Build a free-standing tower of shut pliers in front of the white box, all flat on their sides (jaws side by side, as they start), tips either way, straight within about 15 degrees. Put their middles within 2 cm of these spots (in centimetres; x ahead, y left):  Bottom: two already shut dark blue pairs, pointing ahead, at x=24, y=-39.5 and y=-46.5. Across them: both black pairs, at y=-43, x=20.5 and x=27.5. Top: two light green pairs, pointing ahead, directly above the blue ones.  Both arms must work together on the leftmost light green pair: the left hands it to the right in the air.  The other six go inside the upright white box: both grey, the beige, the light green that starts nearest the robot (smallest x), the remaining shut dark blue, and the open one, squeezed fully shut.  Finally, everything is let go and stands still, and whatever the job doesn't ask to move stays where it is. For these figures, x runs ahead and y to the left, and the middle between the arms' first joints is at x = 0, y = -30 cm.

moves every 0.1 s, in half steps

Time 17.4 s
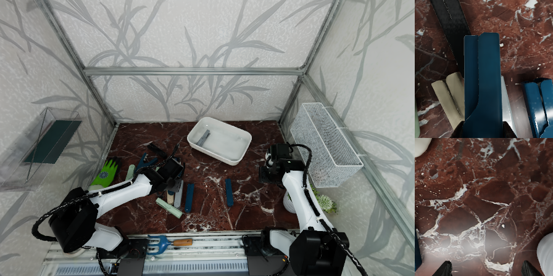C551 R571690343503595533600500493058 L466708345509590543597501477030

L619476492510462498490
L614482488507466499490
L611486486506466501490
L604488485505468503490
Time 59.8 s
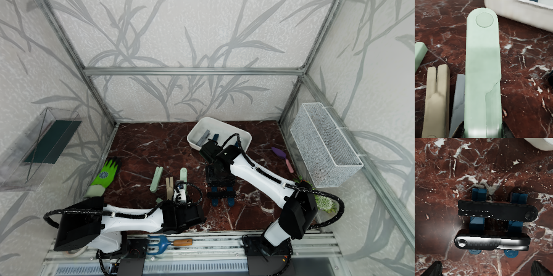C551 R516687342498597524599500511074 L475702330499554584600498502028

R360476500496506498500 L565488476531478508490
R380480500497504496500 L532494484527482513490
R400484497497504496500 L511498492523486517490
R436488496496504494500 L483496499519490520490
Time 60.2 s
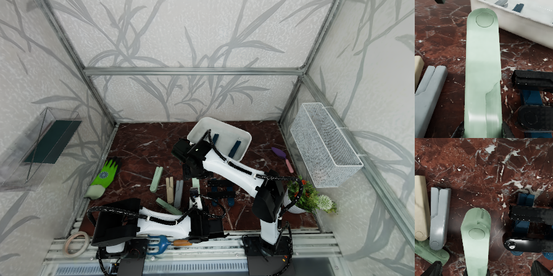C551 R490684342496598521599501513074 L491702325495546589599492510028

R455490496496504494500 L470492503514494522490
R482494496499504493500 L464490505512496521490
R497496496498504495500 L467490504511498523490
R504500497500504496500 L470490503511500523490
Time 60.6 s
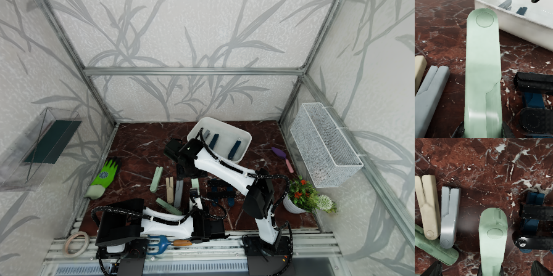C551 R486683341498598520599500513074 L490702325493544589599492512028

L471490504511500523490
R498498504 L474494503508500521490
R498498504 L479498501505500518490
R498498504 L485502499503500512490
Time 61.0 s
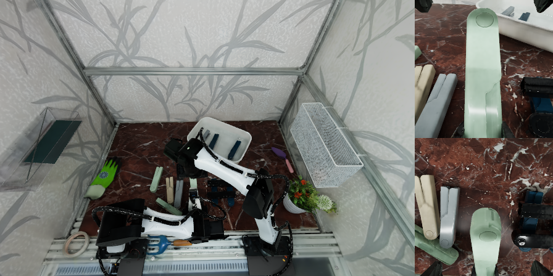C551 R486683341498598520599499511074 L488701326489540591599498512028

L489502499501500507490
L496502500
L496504498
L498504499
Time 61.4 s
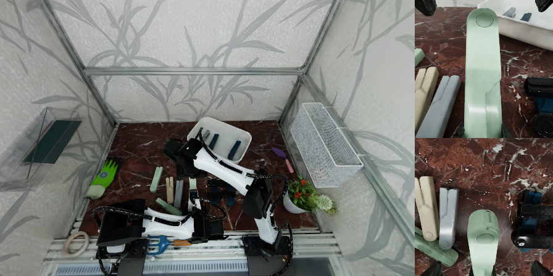C551 R486683342499598520599499511074 L487701326489539591599501512028

L498504499
hold
hold
hold
hold
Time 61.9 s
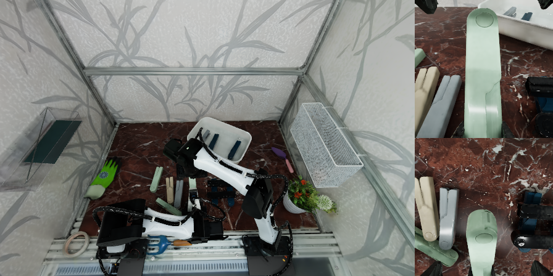C551 R486683342499598521599499511074 L487701326488539591599501512028

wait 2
R497516507
R492532516
R491544520501498498500
R493554519
R497552516501498498484
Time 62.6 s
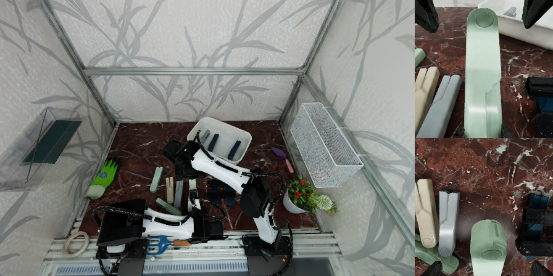C551 R485688343500598520599498511071 L487701326488539591599501512028

R499546517502498501484
R499530515504498502491
R500518513
R501508512
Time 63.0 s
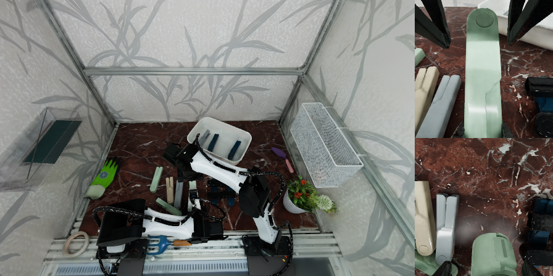C551 R484692344500598521599498511058 L487701326489539591599501512028

R505506509
R506506507
R506504505
R505500504
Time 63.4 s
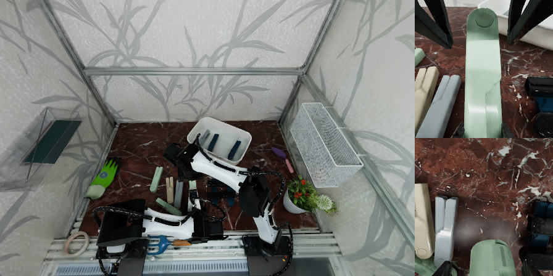C551 R484693345499598521599498512058 L487701326489539591599501512028

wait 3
R501496498
R501496498
R501496498
R500496500
R500494500
R500494500
R500494500
R500496500
R498496499
R500496500
R500496500
R500496500
R498496499
R500496500
R500496500
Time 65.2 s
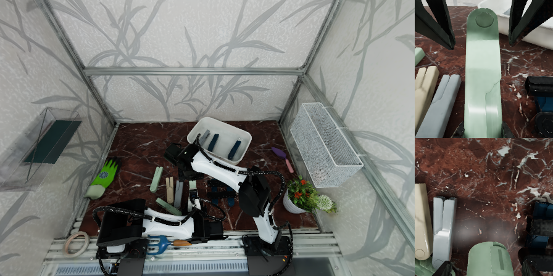C551 R485694345500598521599498512058 L487701326489539591599501512028

R498496499499500502460
R498496499500500500460
R500498500500500500462
R498500499499500502469
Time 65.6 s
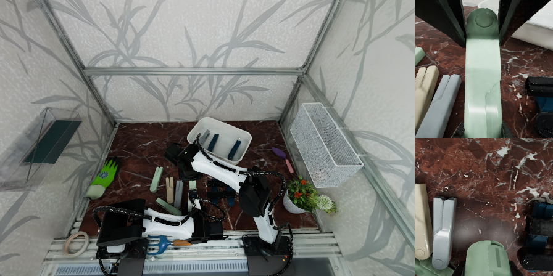C551 R485693345500598522599498512032 L487701326489539591599500512028

R498498499499500502469 L500500500499500502529
R498498499499500502469 L500500500499500502529
L500498500499500502525
L501498498
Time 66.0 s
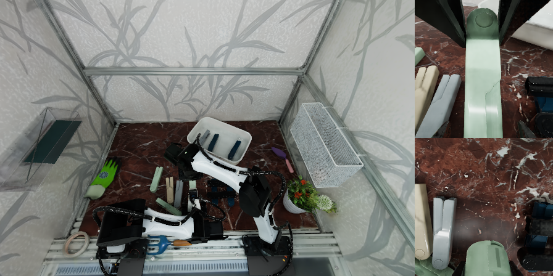C551 R485693345500598522599498512032 L487701326489539591599500512056

L503486470
L504474444
R530502503491502500490 L466458455498502499500
R561508507483504499490 L416448482494500499500
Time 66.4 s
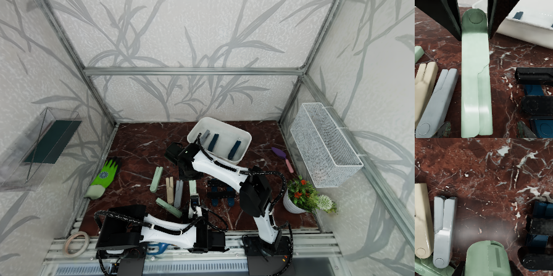C551 R485693345499598521599499512032 L489698319492539592600500508056

R608514511471506495490 L363464532476502500500
R639522511461506493490 L352478560458508495500
R646528505454502494490 L362514572438520495514
R645530498452500495490 L390542567422536496514
